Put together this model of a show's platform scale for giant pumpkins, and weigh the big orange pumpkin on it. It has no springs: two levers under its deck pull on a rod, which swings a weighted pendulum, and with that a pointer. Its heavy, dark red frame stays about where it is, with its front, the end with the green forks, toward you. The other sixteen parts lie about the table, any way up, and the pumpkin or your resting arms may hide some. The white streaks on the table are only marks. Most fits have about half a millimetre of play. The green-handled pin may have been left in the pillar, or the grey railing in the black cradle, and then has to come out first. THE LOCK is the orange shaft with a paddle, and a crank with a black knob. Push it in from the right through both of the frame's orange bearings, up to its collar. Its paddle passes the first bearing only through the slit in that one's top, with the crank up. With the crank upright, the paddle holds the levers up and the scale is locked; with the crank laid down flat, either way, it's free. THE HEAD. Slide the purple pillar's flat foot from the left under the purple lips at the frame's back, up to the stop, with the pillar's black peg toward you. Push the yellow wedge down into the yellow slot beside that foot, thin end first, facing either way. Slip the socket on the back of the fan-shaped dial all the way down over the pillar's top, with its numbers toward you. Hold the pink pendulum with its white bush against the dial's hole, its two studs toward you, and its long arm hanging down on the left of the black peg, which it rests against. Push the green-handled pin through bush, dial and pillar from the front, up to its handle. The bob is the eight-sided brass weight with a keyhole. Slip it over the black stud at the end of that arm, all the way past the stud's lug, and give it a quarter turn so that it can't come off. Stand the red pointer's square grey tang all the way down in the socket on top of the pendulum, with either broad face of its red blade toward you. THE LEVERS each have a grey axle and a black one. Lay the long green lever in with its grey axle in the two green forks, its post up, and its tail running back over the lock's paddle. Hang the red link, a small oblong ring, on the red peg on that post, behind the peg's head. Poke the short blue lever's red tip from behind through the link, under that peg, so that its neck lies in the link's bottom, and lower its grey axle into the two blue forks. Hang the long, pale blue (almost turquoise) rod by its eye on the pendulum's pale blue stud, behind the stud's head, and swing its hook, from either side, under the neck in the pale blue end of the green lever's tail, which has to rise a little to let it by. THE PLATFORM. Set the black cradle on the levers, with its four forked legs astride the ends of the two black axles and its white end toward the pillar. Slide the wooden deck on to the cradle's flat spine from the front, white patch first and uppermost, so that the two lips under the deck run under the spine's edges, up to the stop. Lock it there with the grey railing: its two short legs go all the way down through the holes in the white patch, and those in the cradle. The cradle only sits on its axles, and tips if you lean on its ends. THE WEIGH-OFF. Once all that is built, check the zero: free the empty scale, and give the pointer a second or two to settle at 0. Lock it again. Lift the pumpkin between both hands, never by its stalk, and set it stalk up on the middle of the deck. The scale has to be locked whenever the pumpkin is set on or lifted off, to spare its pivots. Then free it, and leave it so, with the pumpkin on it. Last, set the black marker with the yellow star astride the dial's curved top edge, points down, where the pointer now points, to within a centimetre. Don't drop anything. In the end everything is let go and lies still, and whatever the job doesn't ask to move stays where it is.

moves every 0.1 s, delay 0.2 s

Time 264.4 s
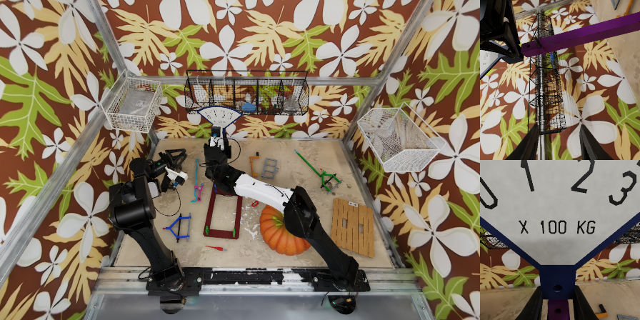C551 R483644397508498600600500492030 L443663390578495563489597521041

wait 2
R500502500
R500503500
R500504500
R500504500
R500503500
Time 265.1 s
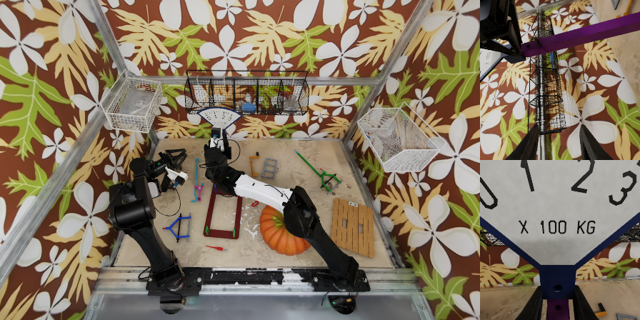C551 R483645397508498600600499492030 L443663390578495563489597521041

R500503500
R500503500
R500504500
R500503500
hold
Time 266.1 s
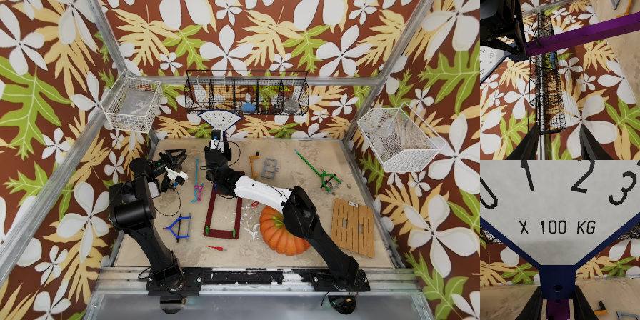C551 R483647397508498600600500492030 L443663390578495563489597521041

R500513500
R499510501
R499508501
R500507501
R500506500
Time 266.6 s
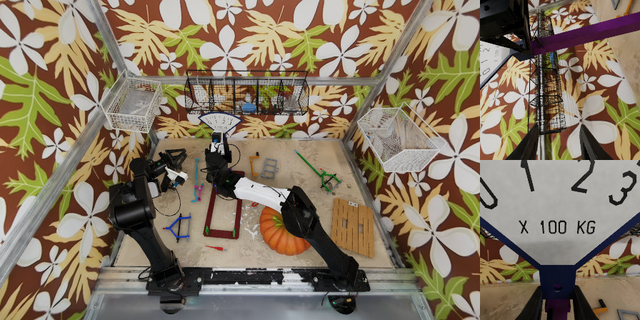C551 R483651397508498600600499492030 L443663390578495563489597521041

R500507500
R500508501
R500508500
R500506501
R500504501
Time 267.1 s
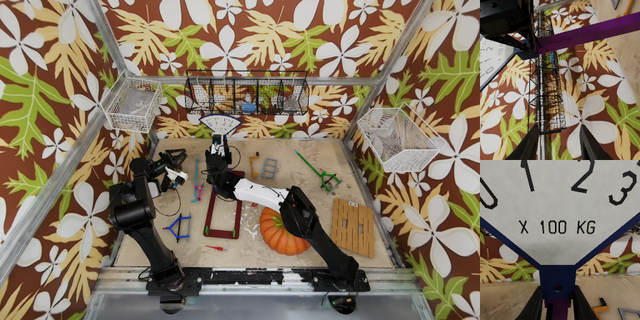C551 R483653396508498600600500492030 L443663390578495563489597521041

R499503501
R499503501
R500503501
R499503501
R500503501
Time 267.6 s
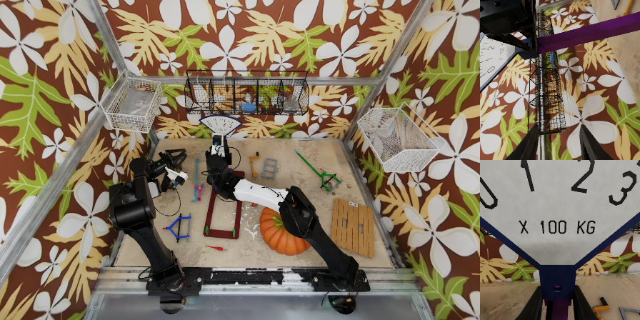C551 R483653396508498600600501492030 L443663390578495563489597521041

R500502501
R500503501
R500502501
R499503500
R499502500
R500502500
R500501500500500499515
R500500500500500500515
R500500500500500500513
R501497500
R502494499
R502493499
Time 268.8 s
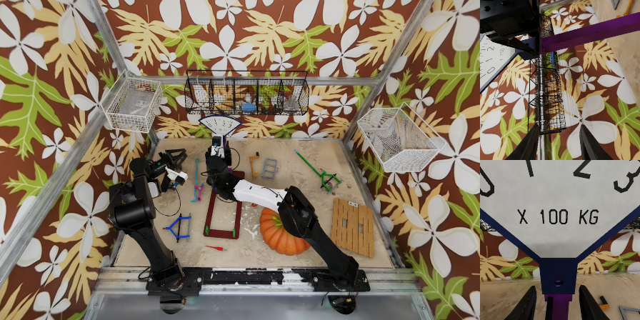C551 R483655397508498600600499492043 L443663390578495563489597521041

R502493499
R502493500
R502493499
R502493499
R502493499
R502493499
R501492499
R501492500
R501491500
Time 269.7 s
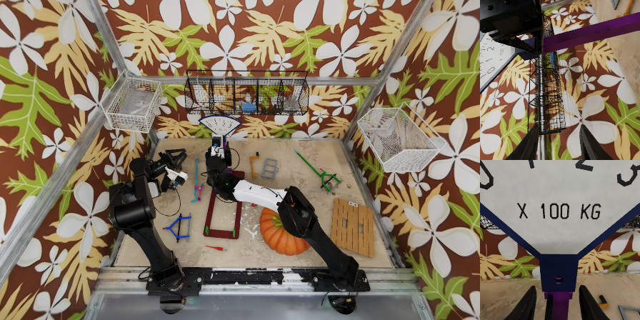C551 R483656397508499600600499492043 L443663390578495563489597521041

R501491499
R501491491 L502500500496499498477
R500491483 L504500500492497495477
R500492475 L504500501487494492487
R498493469 L504495501485492490500
R504496470498498499500 L505491501484491488500
R511497475495498497500 L504491501483490487500
